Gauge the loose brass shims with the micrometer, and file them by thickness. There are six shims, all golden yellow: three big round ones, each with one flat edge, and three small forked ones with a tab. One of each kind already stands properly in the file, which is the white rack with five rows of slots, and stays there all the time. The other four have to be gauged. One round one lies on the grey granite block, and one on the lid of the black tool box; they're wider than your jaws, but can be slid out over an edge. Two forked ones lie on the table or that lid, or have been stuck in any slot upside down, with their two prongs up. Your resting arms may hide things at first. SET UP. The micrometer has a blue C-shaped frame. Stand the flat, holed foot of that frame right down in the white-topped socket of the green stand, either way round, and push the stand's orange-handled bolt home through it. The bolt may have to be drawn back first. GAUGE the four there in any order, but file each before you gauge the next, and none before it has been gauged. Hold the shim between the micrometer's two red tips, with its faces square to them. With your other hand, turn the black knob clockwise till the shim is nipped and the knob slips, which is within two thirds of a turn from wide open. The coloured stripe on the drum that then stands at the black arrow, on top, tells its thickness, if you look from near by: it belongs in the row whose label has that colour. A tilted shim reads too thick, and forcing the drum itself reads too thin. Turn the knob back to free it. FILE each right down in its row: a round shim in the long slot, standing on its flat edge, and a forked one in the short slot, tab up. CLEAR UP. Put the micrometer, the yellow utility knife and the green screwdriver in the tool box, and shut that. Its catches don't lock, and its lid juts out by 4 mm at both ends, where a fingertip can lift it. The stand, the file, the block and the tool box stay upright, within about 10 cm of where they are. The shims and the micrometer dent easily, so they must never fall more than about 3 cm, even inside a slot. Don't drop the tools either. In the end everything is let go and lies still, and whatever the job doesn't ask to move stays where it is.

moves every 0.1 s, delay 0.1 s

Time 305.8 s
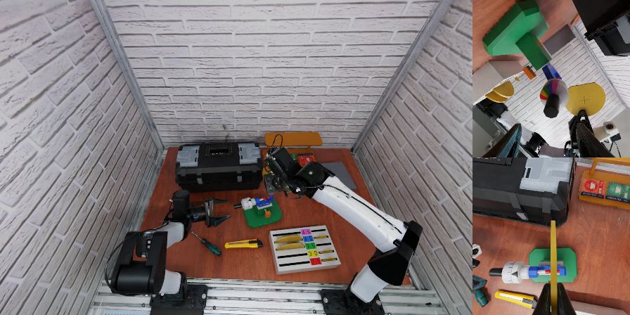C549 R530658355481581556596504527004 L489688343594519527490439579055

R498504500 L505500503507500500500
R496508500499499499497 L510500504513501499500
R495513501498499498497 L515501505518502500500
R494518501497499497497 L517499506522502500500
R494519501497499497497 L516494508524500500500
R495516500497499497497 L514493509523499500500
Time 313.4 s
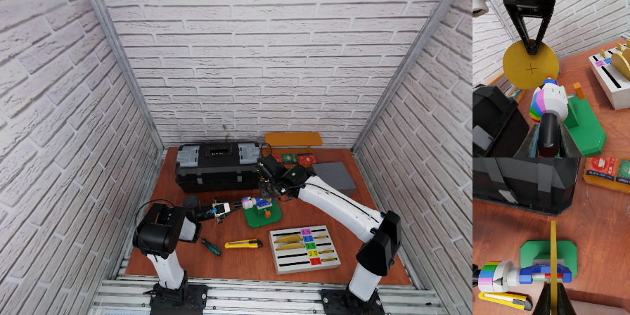C549 R528673356489588547596497528004 L499689346596501526522547415018

L499502500560500518500
L499502500565501519500
L499502500566501520500
L499502500568501520500
L500502499568501521500
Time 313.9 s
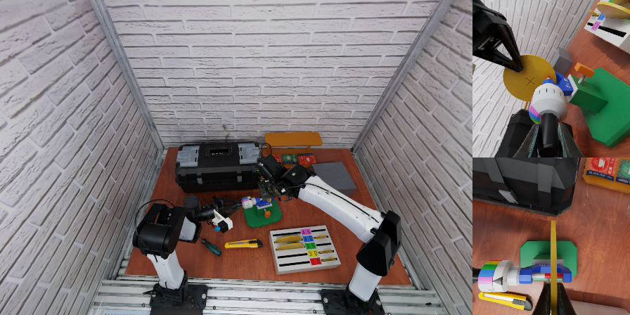C549 R528673356489587547596497528004 L499689347597502525504597476018

L500502499568501521500
L500502499549501515500
L499502500530500510500
L499502500514499505500
L499502499507499503500
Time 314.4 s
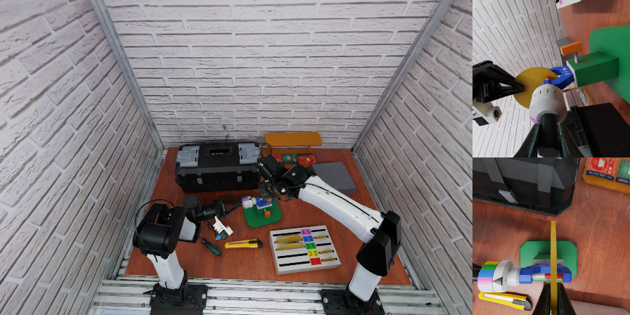C549 R528672356489587547596497528004 L499689347597503525489594532018

L499503499503499502500
L499502499
L499503499
L499502499
L499502499
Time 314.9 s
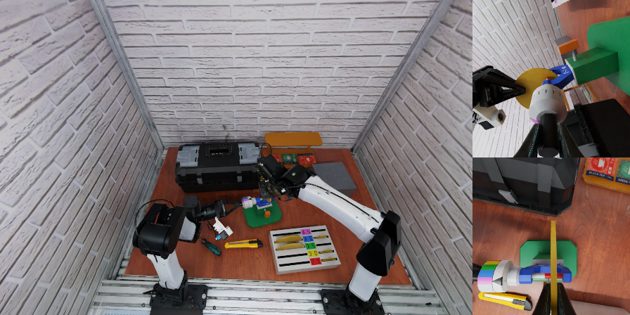C549 R528672356489587547596497528004 L499689347597503525487592536018

L500502499
L500503499
L500503499
L499503499
L500503498
L500502498
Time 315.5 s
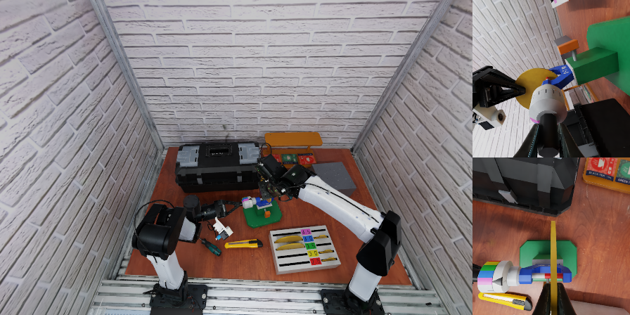C549 R528672356489587547596497528004 L499689347597504526487592536018

L500502499
L500502500
hold
hold
hold
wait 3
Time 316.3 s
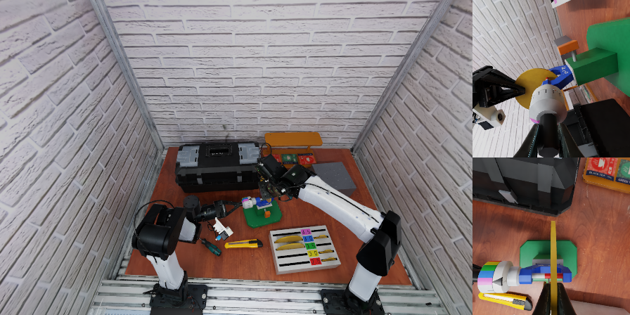C549 R528673356489588547596497528004 L499689347597504526487593535018

hold
L500501500476499494500
L500501500454499487500
L500501500436498481500
L500501500427498479500
L500501500422497477500
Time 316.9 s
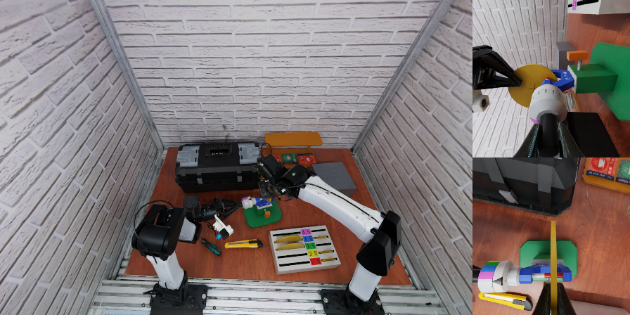C549 R528672356489587547596497528004 L499689346597503526500599487018

L500501501420497477500
L500501501419497476500
L500501501418497476500
L500501501418497476500
L500501501418497476500
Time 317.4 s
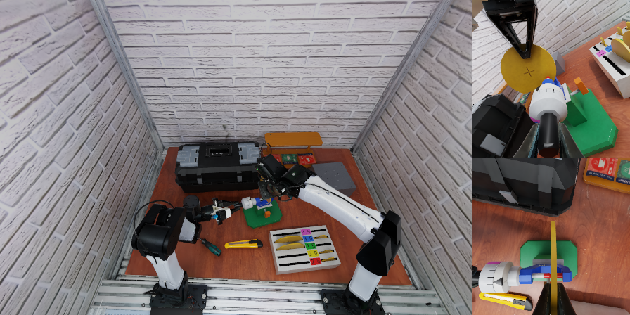C549 R528672356489587547596497528004 L499689345596502527524543413018

L500501500441498483500
L500501500463499489500
L500501500482500495522
L500501501491500498522
L500498501498500499514
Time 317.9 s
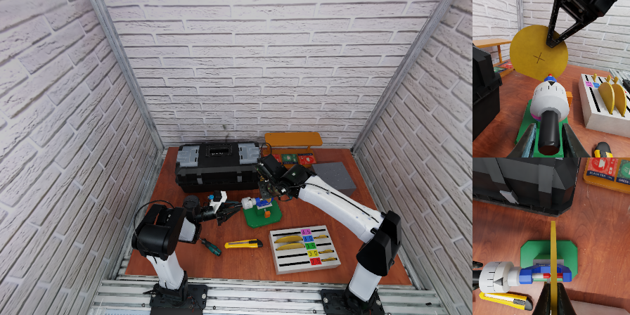C549 R528672356489587547596497528004 L499691345596504528529487405038

L501493502504500499500
L501491502507500499500
L500491503508500499500
L500492503507500499500
L500494502505500500500
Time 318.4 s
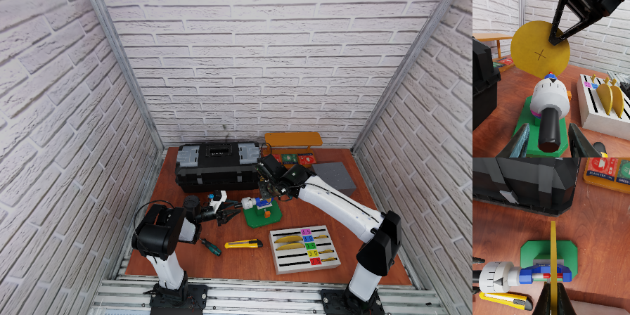C549 R528672356489587547596497528004 L499690345596503528529487405039

L501496501504500500500
L500497501
L500498501
hold
hold
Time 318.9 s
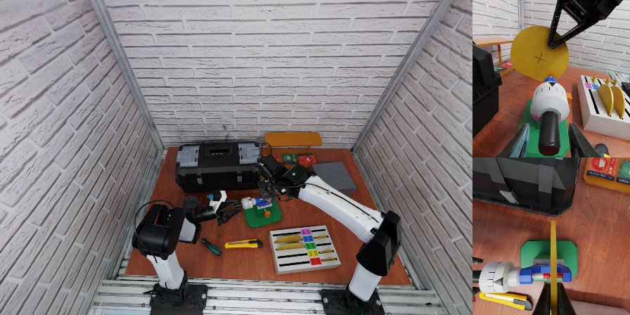C549 R528672356489587547596497528004 L499689345596502529529489405039

hold
hold
R498501500
R497501499
R497487500
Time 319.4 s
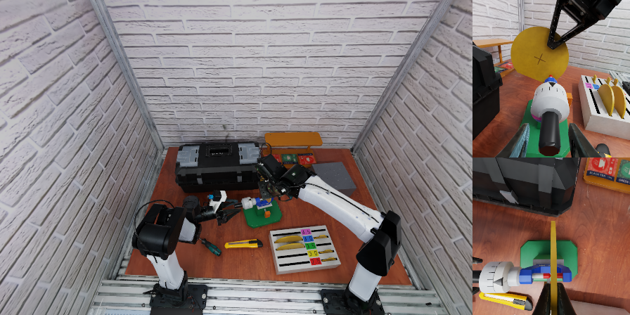C549 R528673356489588547596497528004 L499689345596502529529490405039

R498473500
R499465497500497500497
R502467491499494499497
R507480483497487496497
R509491478495482494497
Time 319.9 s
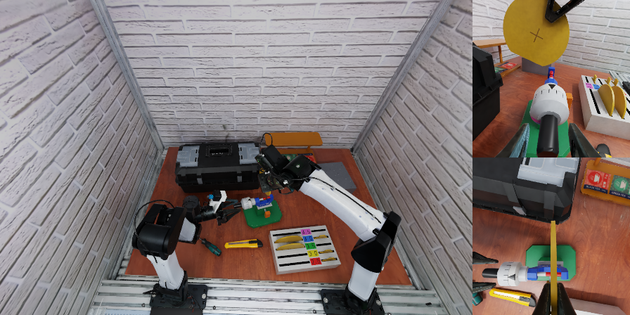C549 R527660357487586549595497531004 L499689346596502529529490405039

R509495474494478495497
R508490472495477497497
R510486470495475499497
R512486468495473500497
R513491467495471499497
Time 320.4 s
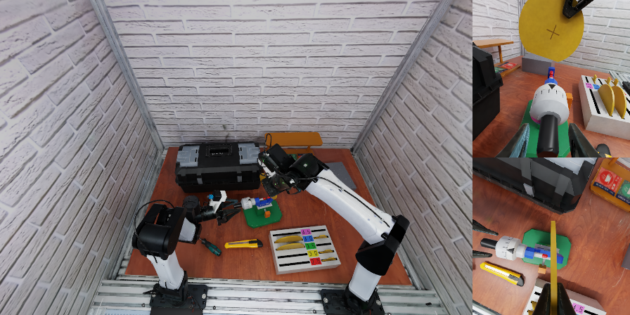C549 R530659351484589542586491551004 L499689346596502529529490405039

R513496466494470498497
R512502466494469498497
R511505467493469498497
R511509468493469498497
R510510469493469498497
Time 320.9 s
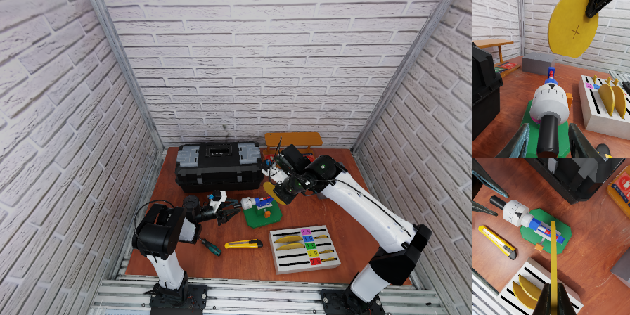C549 R537658343479592532565489575004 L499689346596502529529490405039

R510514469493469498497
R510515469493469498497
R510518470493469498497
R510519471493469498497
R510521471492469498497
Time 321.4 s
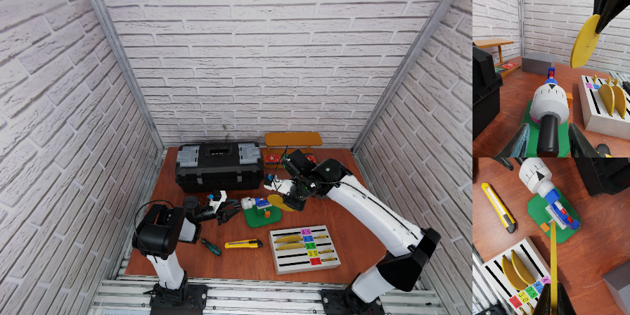C549 R542665337479596520537488592004 L499689346596502529529490405039

R510521471492470498497
R510522470491471498497
R510521469490472498497
R506515473491479501497
R506513473491483501497
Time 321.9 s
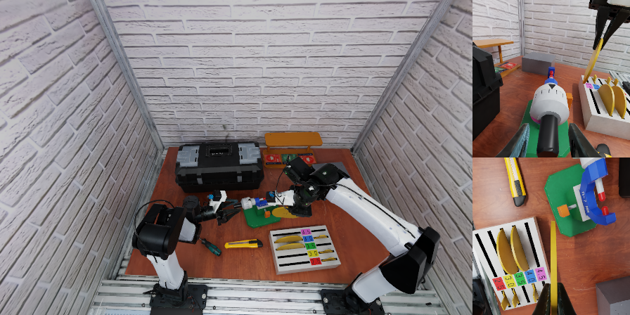C549 R548673333484598510505491599004 L499689346596502529529490405039

R506512472490486502497
R505511472490487502497
R503511475491491503497
R501511477491494504497
R500510478491496504497
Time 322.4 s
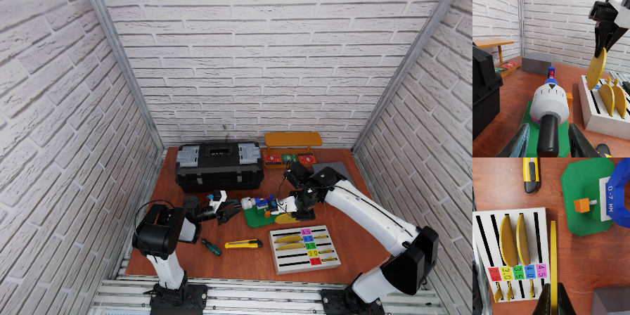C549 R550678330488599505491494599004 L499689346596502529529490405039

R499510479492497505497
R499509480492498505497
R499510480492499505497
R498506480492499505497
R498504481492499505497
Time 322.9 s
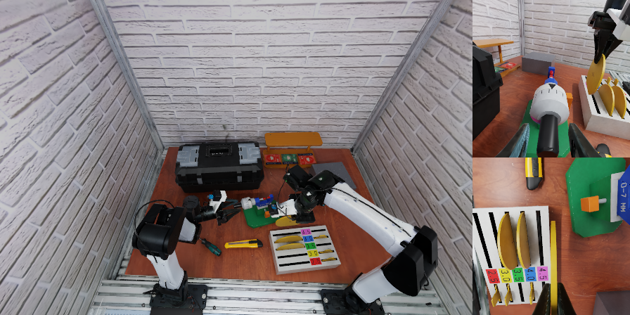C549 R551682329488599504490495599004 L499689346596502529529490405039

R498502480492499505497
R499501480492499505497
R499501479491499504497
R499501479491499504497
R499501481492499504497
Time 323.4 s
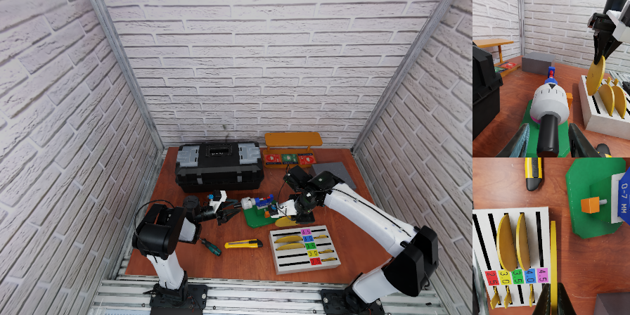C549 R551682329487599504490495599004 L499689346596502529529490405039

R499501485493499503497
R499501489495499502497
R499500494497499501497
R499500498
hold
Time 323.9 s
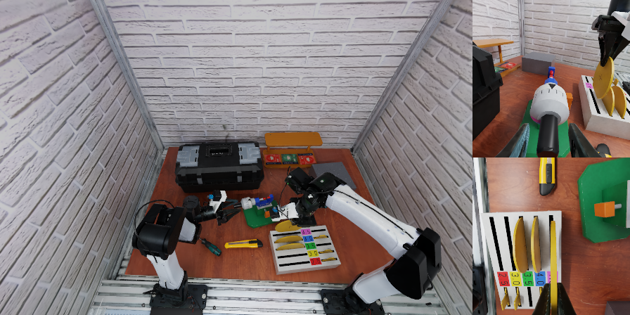C549 R550682325484599497489501599004 L499689346596502529529490405039

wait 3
R501504502499501499497
R501507502498501499497
R502508502498501498497
R501511502497501498497
R500514502496500497497
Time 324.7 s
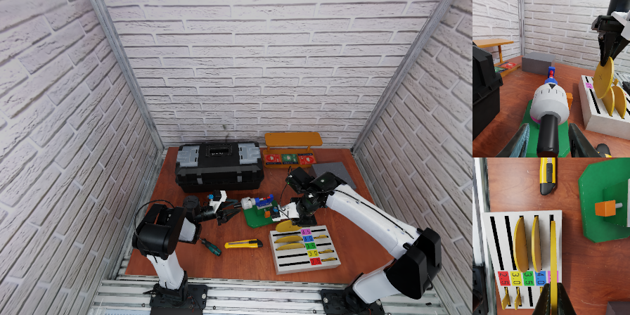C549 R551682325484599497490501599004 L499689346596502529529490405039

R499516503495500496497
R499515503495500496497
R499511502497500498497
R499506502
R499504502
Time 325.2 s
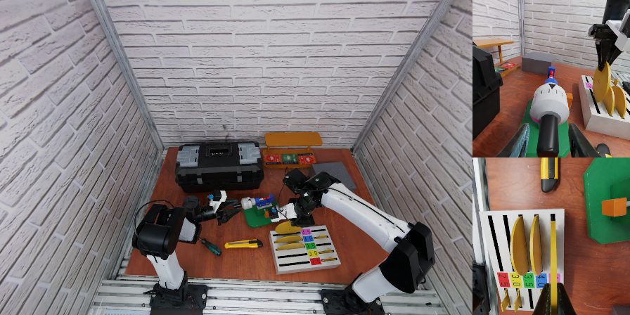C549 R551685325486599493490505599004 L499689346596502529529490405039

R499504502
R499504502
R499504502
R499504502
R499503501
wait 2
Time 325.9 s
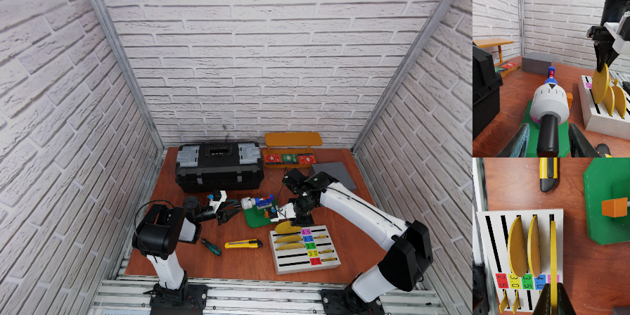C549 R550686326487599493490506599004 L499689346596502529529490405039

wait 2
R501500498
R502500497
R502501497
R501501498499500499497
R500501499
R500503500499500499497
R499505501498500498497
R499507501497500498497
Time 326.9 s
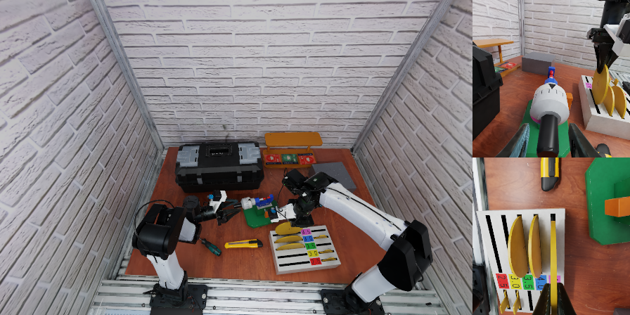C549 R551688325488599491490508599004 L499689346596502529529490405039

R499508501
R500507499500500500497
R501505498
R501506498
R502505498502500501497
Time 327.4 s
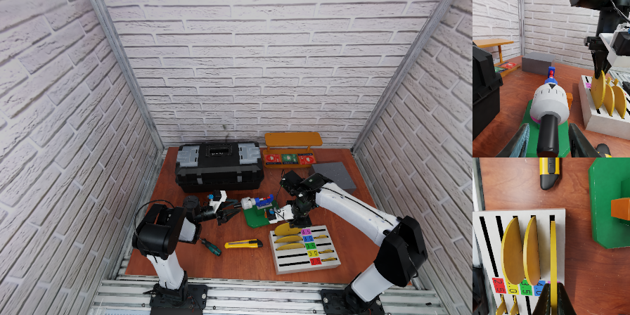C549 R550691326489599490490509599004 L499689346596502529529490405039

R502504498
R502504498503500501497
R503503498503501501497
R503503498503501501497
R503504498503501501497
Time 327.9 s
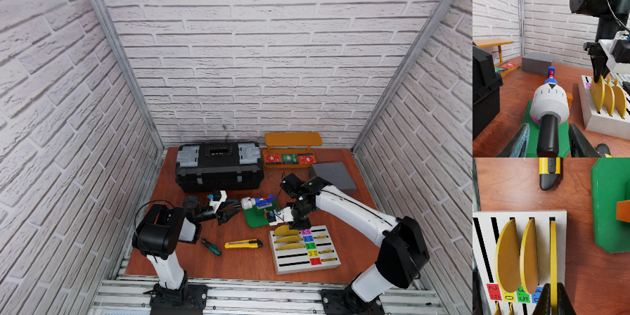C549 R550694325487599491488507599004 L499689346596502529529490405039

R503505498503501501497
R503504498
R503505498
R504505498503500500497
R504505498
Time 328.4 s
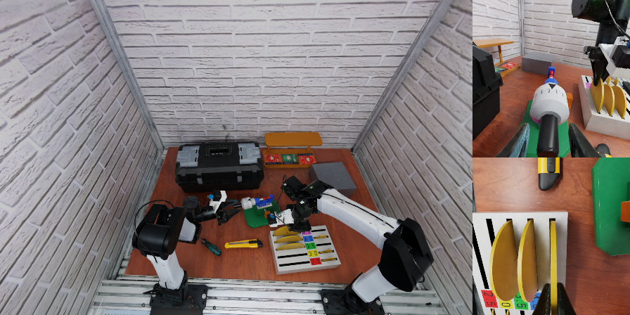C549 R550697325485599493488505599004 L499689346596502529529490405039

R504506498
R504505498503500500497
R504504498
R504505498503500500497
R504503498503500501497
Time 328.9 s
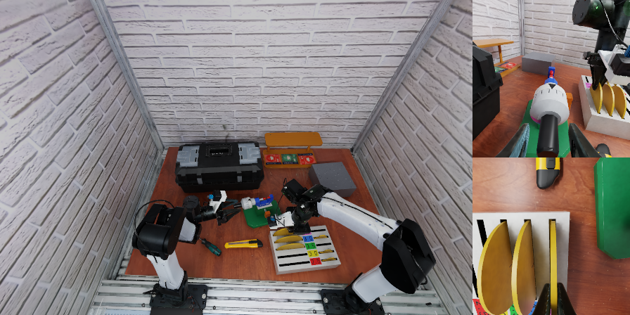C549 R551700325484599494488504599004 L499689346596502529529490405039

R504502498503500501497
R503500498
R503500499
R503500499
R503500499
